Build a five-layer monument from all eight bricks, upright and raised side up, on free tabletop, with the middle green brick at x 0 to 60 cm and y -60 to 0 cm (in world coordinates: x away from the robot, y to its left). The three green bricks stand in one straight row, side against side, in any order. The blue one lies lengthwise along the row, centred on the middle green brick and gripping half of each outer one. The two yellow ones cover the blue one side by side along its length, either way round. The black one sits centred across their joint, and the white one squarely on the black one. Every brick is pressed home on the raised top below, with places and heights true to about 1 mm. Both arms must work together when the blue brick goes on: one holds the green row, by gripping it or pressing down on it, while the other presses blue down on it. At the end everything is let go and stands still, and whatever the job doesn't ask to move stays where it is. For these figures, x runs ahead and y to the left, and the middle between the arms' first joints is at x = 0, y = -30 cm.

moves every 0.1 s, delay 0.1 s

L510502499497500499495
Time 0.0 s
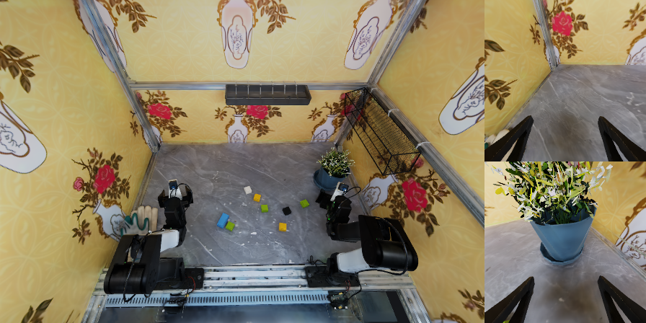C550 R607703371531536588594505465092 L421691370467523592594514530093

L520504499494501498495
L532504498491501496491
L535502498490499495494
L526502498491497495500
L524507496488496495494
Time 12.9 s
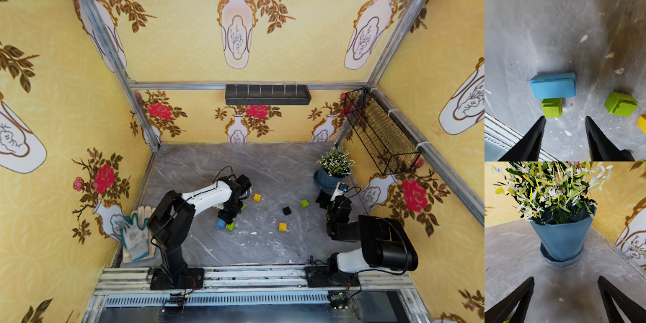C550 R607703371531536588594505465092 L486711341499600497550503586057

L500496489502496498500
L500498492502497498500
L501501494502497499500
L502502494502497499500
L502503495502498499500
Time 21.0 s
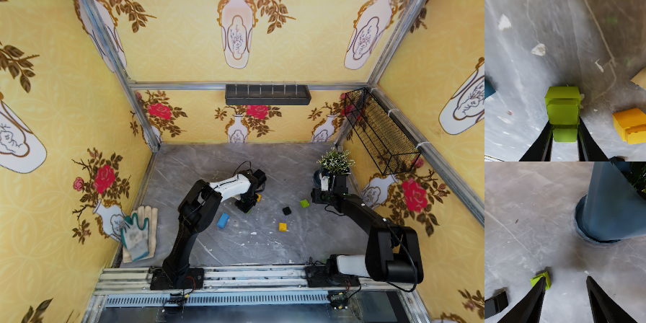C550 R590705370500583556600501498058 L504720357502600499565500576032

R478511482473484497500 L498497500501500500524
R479510482473484497500 L501490503
R481510481473485496500 L502483504
R482509480473485495500 L503477504
R484509479473485494500 L498467504502502500500
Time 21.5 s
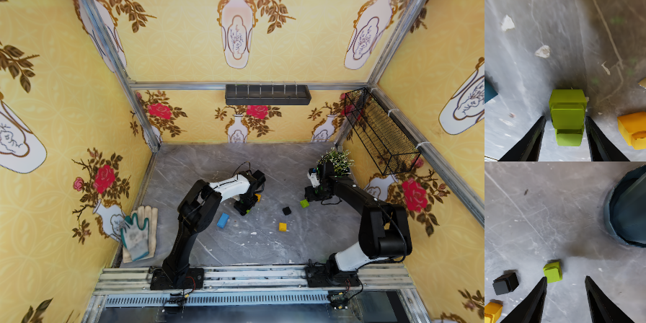C550 R582708369495595530599500516056 L503721357501600499564501576057

R487509480473485493500 L493459502502505499500
R492511480477487493500 L479458499501510500500
R496512480480490494500 L468457497501515499500
R499510481484492495500 L468465496501516500500
R500505485488495496500 L464473492500518501500
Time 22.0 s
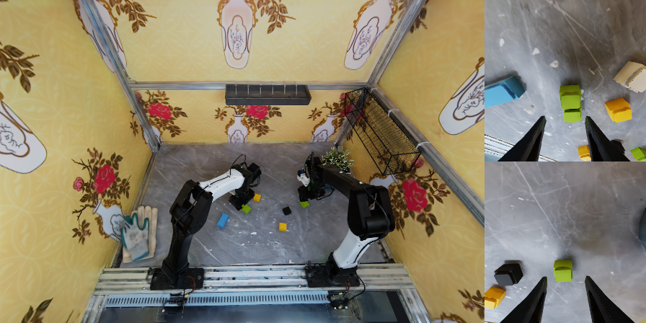C550 R577713366499600505595499532056 L495709358502600500571499570057

R500501489492496497500 L463478490500520501500
R500499490494497498500 L462479490500520501500
R500499491495498499500 L460477492500520500500
R500499491495498499500 L461476493501521500500
R500499492495498499500 L461479492501521500500
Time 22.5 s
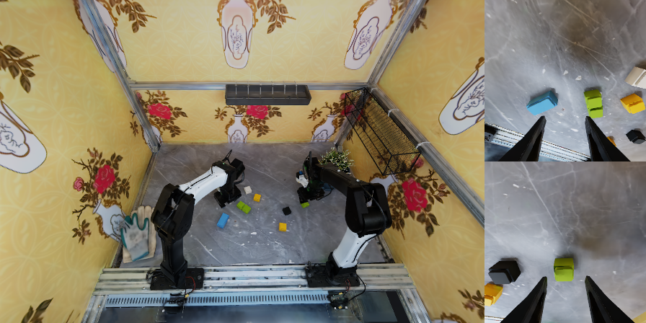C550 R577713365500600502594499533056 L480703356502600499584499555057

R500499493496499499500 L460480491500522500500
R499500495497499499500 L460481492500522500500
R500501496 L461482492500522500500
R500501498 L461483491500523501500
L460484490501523501500
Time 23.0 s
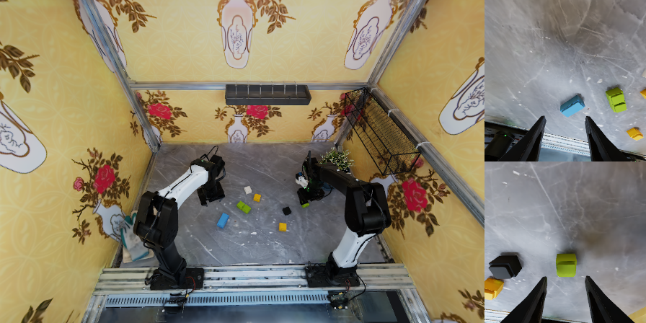C550 R577713363501600498594499535056 L462698355502600498593499536057

L464486491501522500500
L466487492501521501500
L472489494501520501500
L476491495501519501500
L480492495501517501500
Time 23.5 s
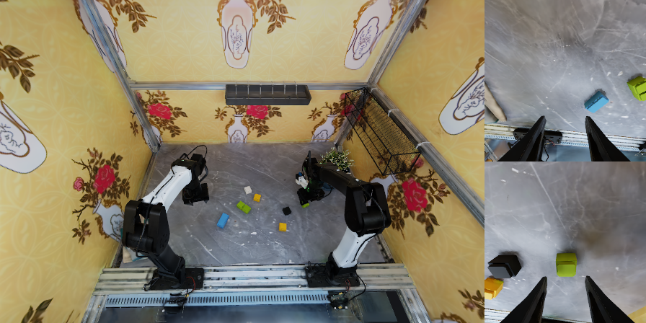C550 R577713363501600498594499535056 L449695353502600497599499516057

L486492496501513501500
L489495497502511501500
L491496497502510501500
L491497498502509501500
L492497500503509500500
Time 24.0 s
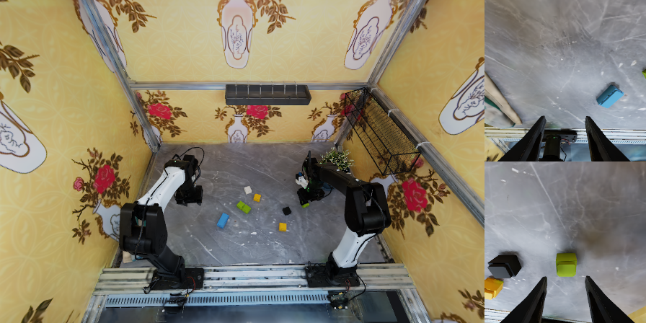C550 R577713363501600498594499535056 L444695351501600495600499504057

L492497501503508500500
L492497502504508500500
L495496504504507500500
L498494504505505500500
L500494505504503500500
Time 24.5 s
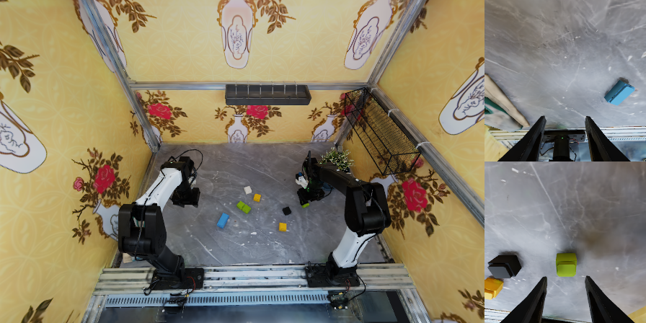C550 R577713363501600498594499535056 L441697350501600494600498496057

L500494504504502501500
L500493504504501501500
L500493504504501501500
L501494504504501500500
L501495504
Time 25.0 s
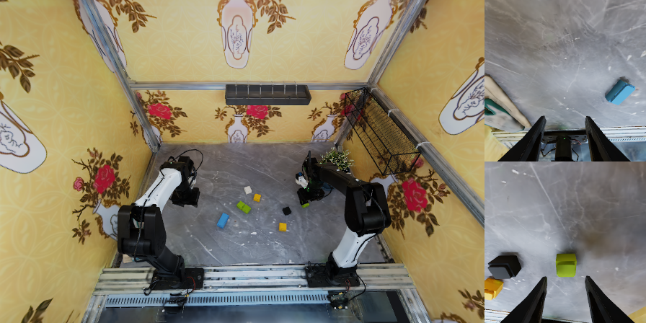C550 R577713363501600498594499535056 L440696351501600496600499494057

L501498503
L501499502
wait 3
R500505501
R499511502500499501500
R499516502
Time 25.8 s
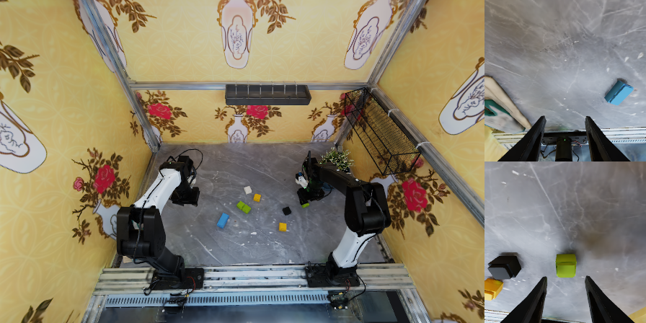C550 R577713364501600498594499535056 L440695351501600498600499494057

R499519501
R500519498
R500518495
R500513495
R500509495
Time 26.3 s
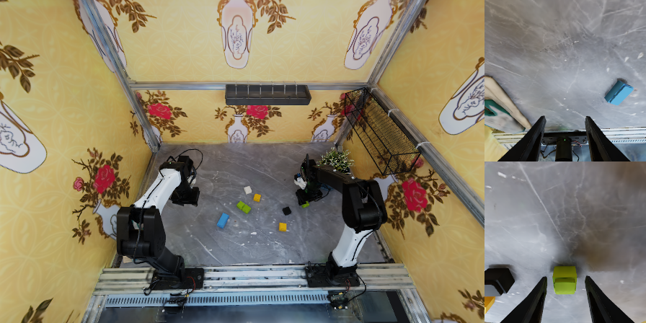C550 R577718365501600499594499535056 L440695351501600498600499494057

R500506495499499501492
R500506493498499501492
R500506492498499501490
R500506492498499501493
R500504493498500501491
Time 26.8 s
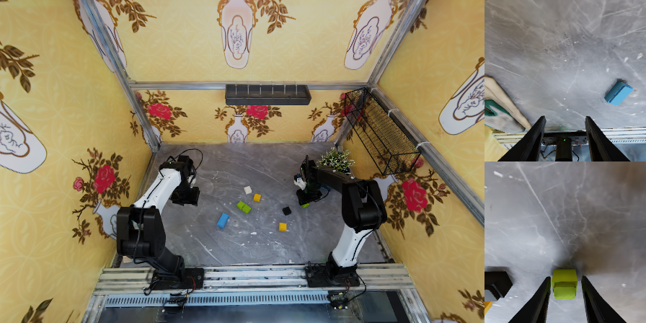C550 R577720365501600500594499535044 L440695351501600498600499494057

R499502497499500501494
R499500499500500501460
R499500500500500500463
R498491499500500500470
R496482499500500500470
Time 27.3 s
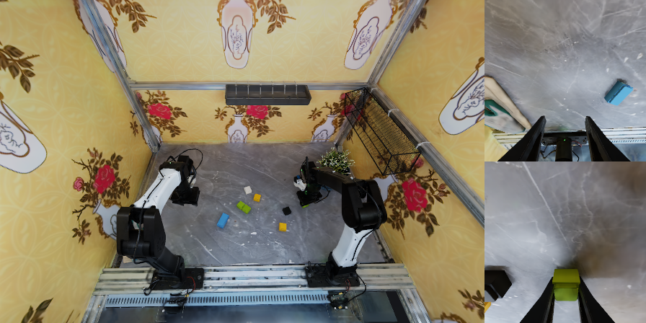C550 R576720364500600499593500536030 L440695352501600498600499494057

R484476496500496500470
R471471494500493500490
R471472495502493500490
R468476494502494500490
R467480492501495500490
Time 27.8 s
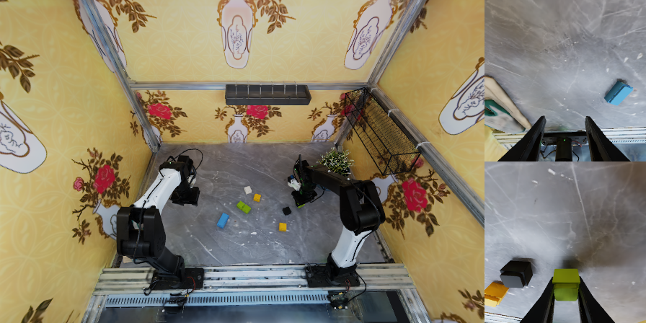C550 R569716362501600497590501544030 L440695352501600498600499494057

R461481492501495500490
R456483492502494500490
R456485492502494500490
R458488492501495500490
R458491492501495500490
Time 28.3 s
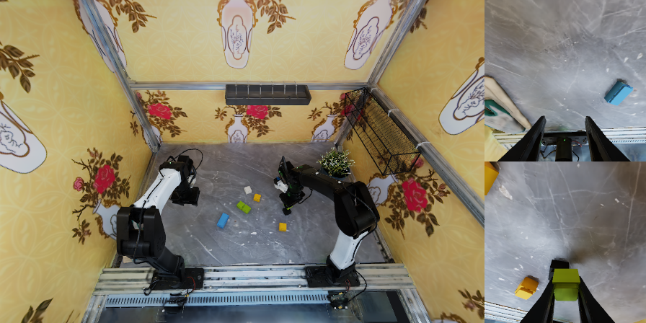C550 R552712358501600498583500555030 L440695352501600498600499494057

R458496491500496499490
R459499490499496499490
R459500491499495499490
R458499492500495499490
R458499492500495499490
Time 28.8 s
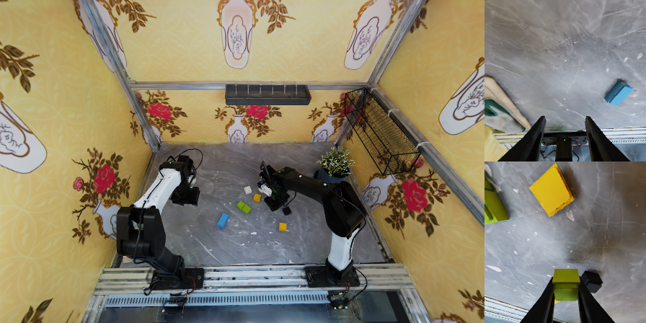C550 R533713355501600499576500565030 L440695352501600498600499494057

R458501491500495499490
R462503491500495499490
R468503492500496499490
R480501495
R484501498500498499490
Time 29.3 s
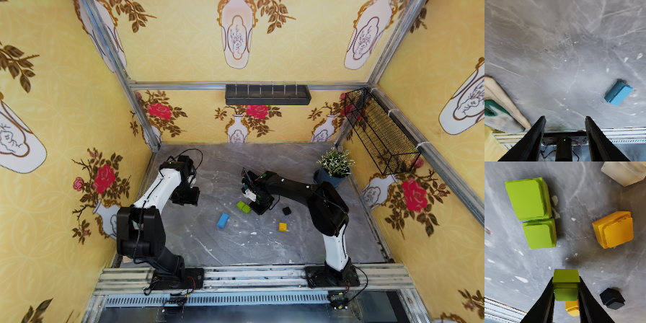C550 R519715351501600499569500573030 L440695352501600498600499494057

R485501498500498499490
R484502498500498499490
R485502497500497499490
R488501497
R491502499500499499490
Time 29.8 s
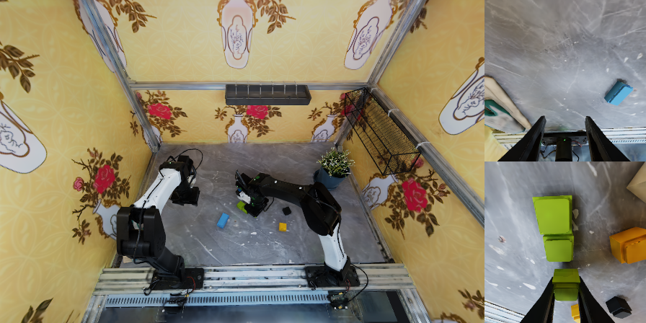C550 R514717350501600499566500575030 L440695352501600498600499494057

R493504499
R494506500500499499490
R493506500
R493503501
R493501502
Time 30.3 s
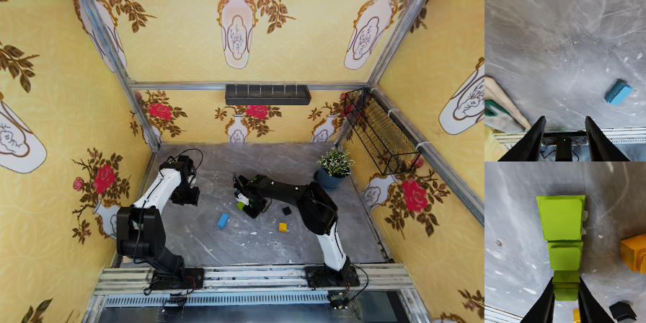C550 R513720349503600497565500576030 L440695352501600498600499494057

R494499503
R494499503
R494499502
R495499503
R495498502
R497498502
R499499501
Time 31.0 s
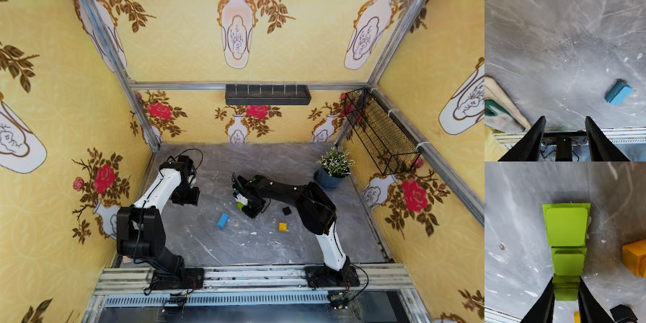C550 R511720350502600498564500577030 L440695352501600498600499494057

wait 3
R498501502
R496502504
R494503505501500501490
R495503505
R496502504
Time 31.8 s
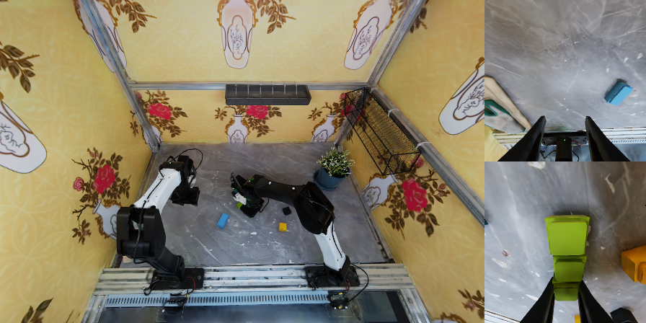C550 R509720351501600499565500576031 L440695352501600498600499494057

R496502504
R497501503
R499501502
hold
hold
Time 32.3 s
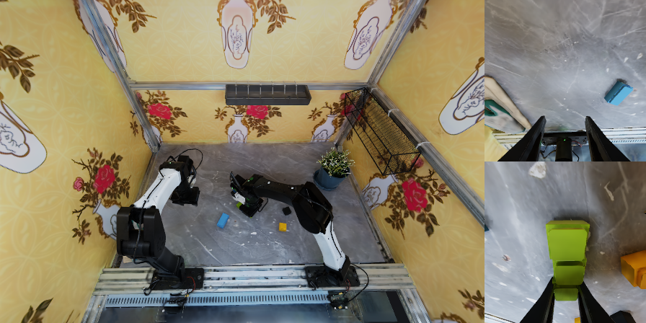C550 R509721352501600499565500576031 L440695352501600498600499494057

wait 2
R500501501500500500527
R500501501500500500527
R499497501500500500524
R499492501
R498485502 L508503498499502500500
R500481500 L516507496498504500500
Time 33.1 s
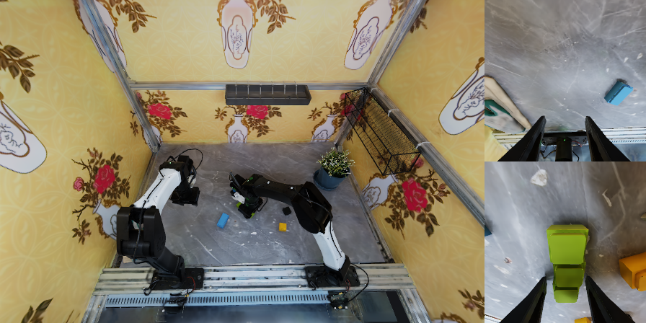C550 R507720353500600500565500576056 L441695352501600498600499494057

R508476497498501499500 L529511493496507501500
R516472495498503498500 L536516490495508501500
R517475494498503498500 L528517490494505501500
R525470495499506499500 L527521489493504501500
R533465498501509500500 L530523488492505502500
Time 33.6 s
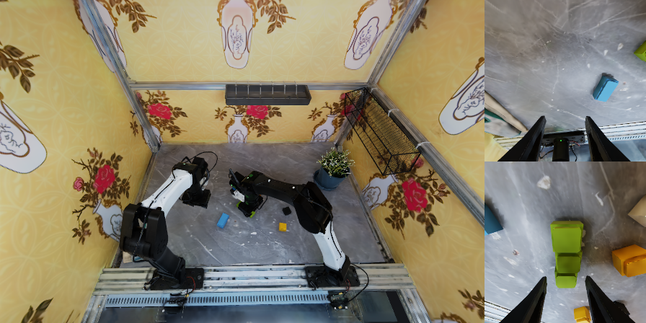C550 R508716352502600498565500576056 L452696350500600497598499481057

R541465499501512501500 L535524487492507502500
R548469497500513500500 L536524486492508502500
R549474495499513499500 L532523488492507502500
R549477494499512499500 L530522489492506502500
R549478493499512499500 L528521491493506502500
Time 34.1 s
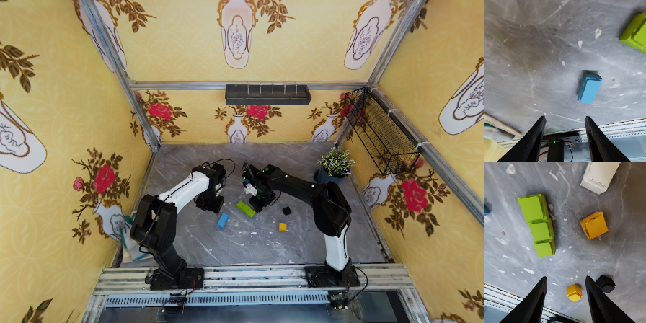C550 R523706353501600499576500565056 L467704345496599489595500467057

R550479492499512499500 L526519493494506502500
R549479492499512499500 L522517494495505502500
R550481492499512499500 L516518496496504501500
R550482491499512499500 L510518497496502501500
R550483491499512499500 L506518497496501501500
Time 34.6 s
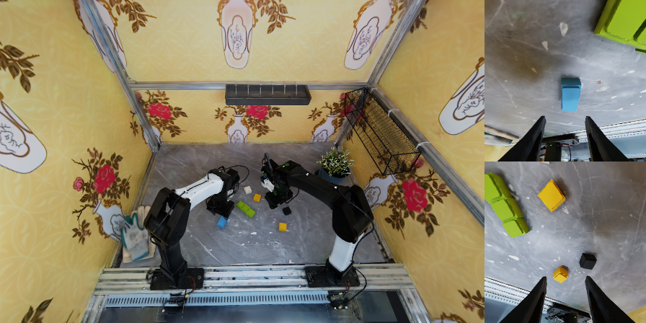C550 R539700353500600499585500553056 L474708343494599486591500459057

R550484490499512499500 L503515497496501501500
R550486490499511499500 L502512496497500501500
R548487489498510499500 L501509496497500501500
R544490489498509499500 L500508495497500501500
R538492488498508499500 L500508494497500502500
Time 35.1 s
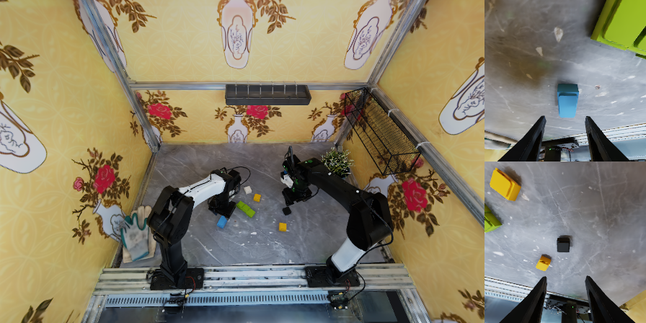C550 R558695354500600500594500535056 L476710344494599486591500459057

R533494487498506499500 L500508494497500502500
R527494488499505499500 L499508495497500501500
R520495488 L498506496497499501500
R517497488499502499500 L498504497
R515499489499502500500 L498502497
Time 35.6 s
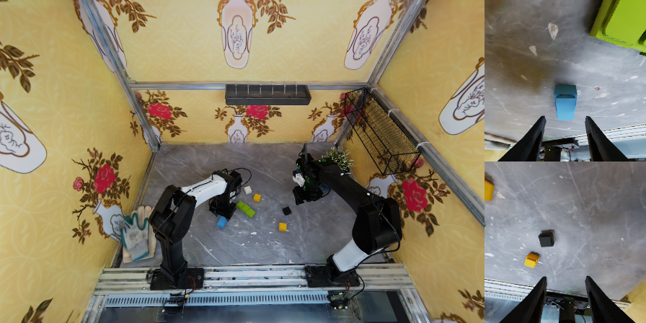C550 R566695353500600499596500528056 L476712343493598483591500458057

R515500489499503500500 L498501498
R514500490499503500500 L498500498
R513499492500503500500
R512499493501503500500
R510499493
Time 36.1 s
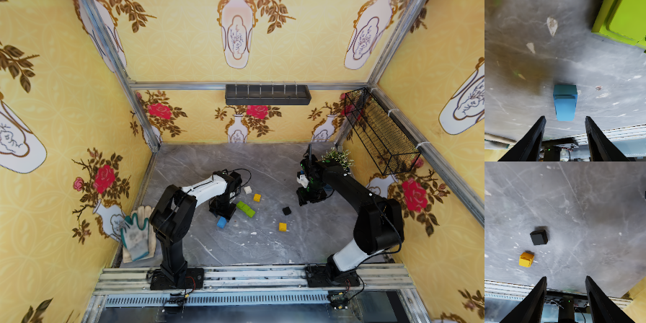C550 R570696352501600497597500523056 L476713342493598483591500458057

R507498493
R505497494
R505496494
R505496494
R505496494
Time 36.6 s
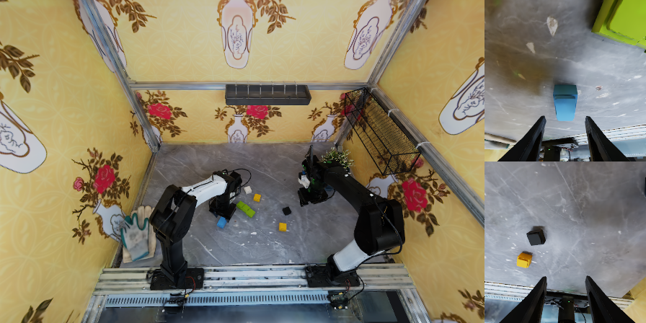C550 R571697352501600497598500522056 L476713342492598483591500458057

R503496495
R502498497
R501500498
R501501498
R501501498
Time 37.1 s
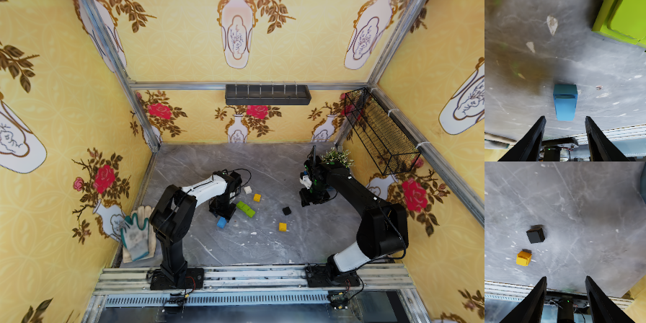C550 R572695351500600499598500522056 L476713342492598482591500458057

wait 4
R491503499503498501500 L501505501
R482505498506496501500 L501510501
R468508499512492503500 L501515502500500499500
R457507502517490505500 L502518504
R466504507515493505500 L503515506
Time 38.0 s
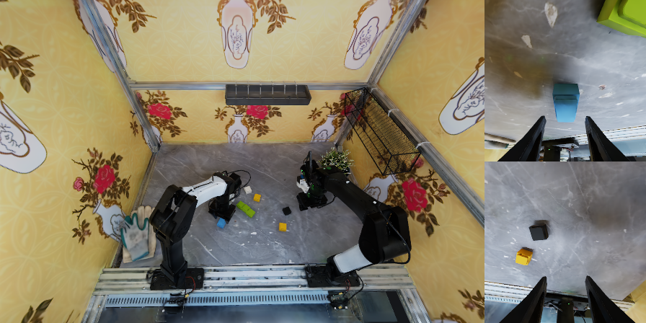C550 R568698347501600502596499528056 L475714341492598481591500458057

R464504511517494507500 L503514506
R460505512519493509500 L503513506
R466504510516494507500 L503512505
R460502510518493509500 L502510505
R456502513520492511500 L502508505
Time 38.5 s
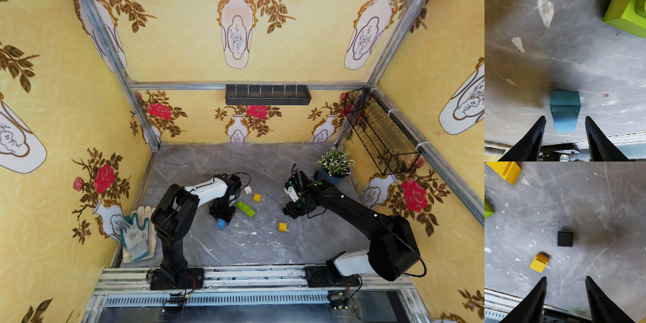C550 R556702345494598516591499541056 L475717341492598481591499458057

R464502510516494509500 L502507505
R459500510517493511500 L502507504500500499491
R455499513520493513500 L502507504500500499491
R450502511522490515500 L501505503500500499488
R445500510523488517500 L500503503500500499493
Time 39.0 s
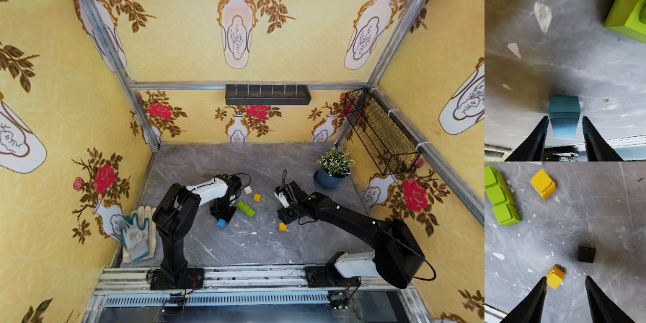C550 R544707344484594530585498552056 L476719342493598482591499459047

R443497514523489519500 L500501502501500499491
R441494516524488520500 L500501501500500500495
R441492516523488522500 L500501500500501500460
R442494516522487522500 L500500500500501500463
R444494516522486522500 L500493499500498500470
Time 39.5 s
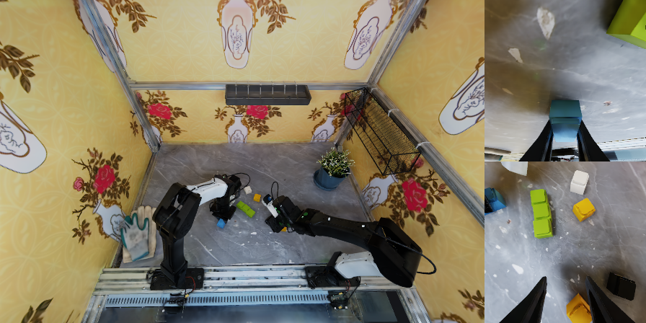C550 R529712343464583544576498565056 L476720342494598482591498459031

R444492516522485524500 L499486499500496500470
R449489519518488521500 L498483497500488500470
R454485520514491518500 L497480496500481500490
R463479516511494515500 L497477496502476500490
R470477512509495512500 L496477495502473500490
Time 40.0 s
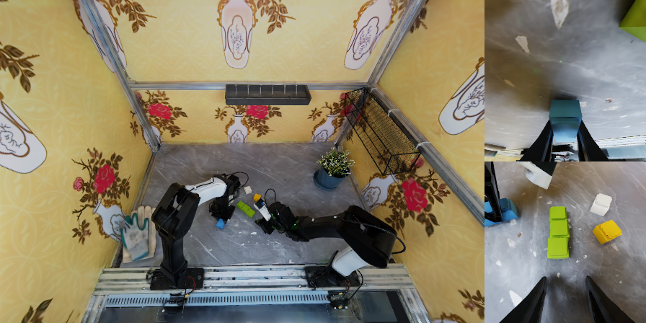C550 R518718347449571549568498574056 L475718342495598480595498468031

R475477510508496511500 L495479492501472500490
R479481508506497509500 L493482489500472501490
R481484506505497508500 L493484488499471501490
R482486505504498507500 L493483489499471501490
R484487504504498506500 L493484489500471501490
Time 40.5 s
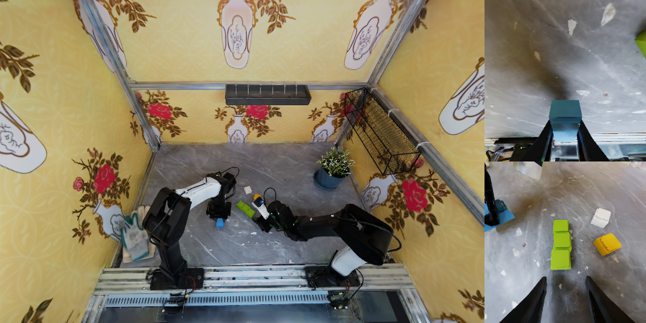C550 R515716349444565551566498575056 L474713340501598481600499498031

R489490503503498504500 L493484489500471501490
R495494502502499503500 L493485489499471501490
R499498501 L493485490499471501490
L493487490499471501490
R502502500 L493487489499471501490
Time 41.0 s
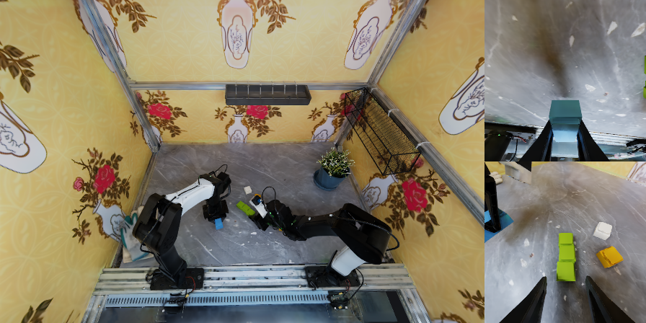C550 R511712350440560552565499576056 L471709337507598483594499534031

R502503499 L493488489500471501490
R502503499 L493489490500471501490
R502503499 L494491491500471501490
R502502500 L495492493500471501490
R502502500 L496496495500475500490
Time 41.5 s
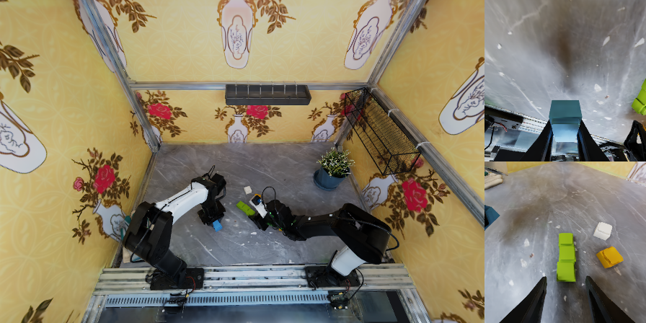C550 R511712350440560552565499576056 L469707334511598485580501559031

R502502500 L498500498501480500490
R502502499 L499502500501484500490
R502502499 L500501501502489500490
R502502499 L500498502502492499490
R502502499 L500496502502495499490
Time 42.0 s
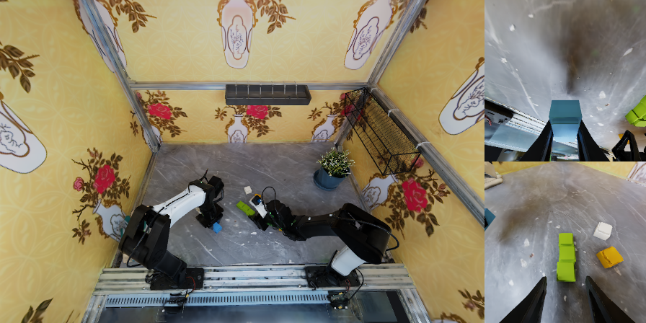C550 R511712350440560552565499576056 L468709332512598485567503574031

R501502499 L500495502502496499490
R501502499 L500495501502497499490
R501502499 L500495501502498500490
R502502499 L500496500
R501502499 L500498500
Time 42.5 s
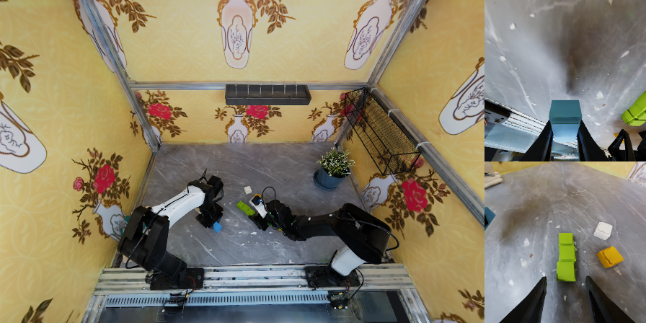C550 R511713350440560552565499576056 L468708333514598487565501576031

R501501500
hold
hold
R493502505499500499495
R487505511498501498495
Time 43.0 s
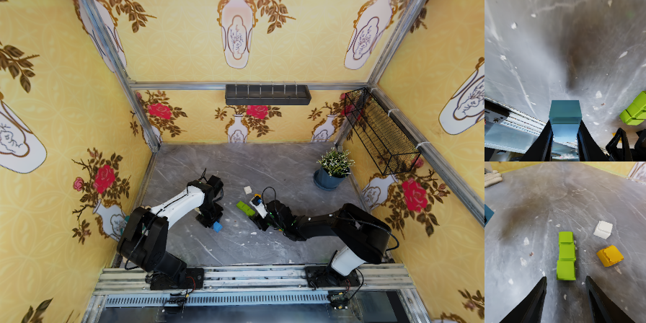C550 R511713349440561552565499576055 L468708333514598488564501577031

R476507521498501498500
R468505529498501498500
R475501524
R477502522
R478504521498501498500
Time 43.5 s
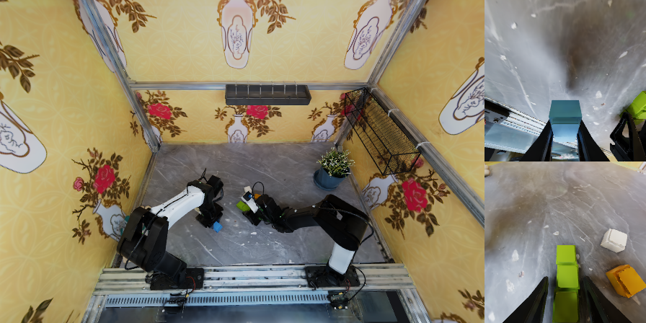C550 R503717357442565550565499576052 L468708333514598488564501577031

R476506521
R479504519
R488501511
R494500506
R497498503500501500495
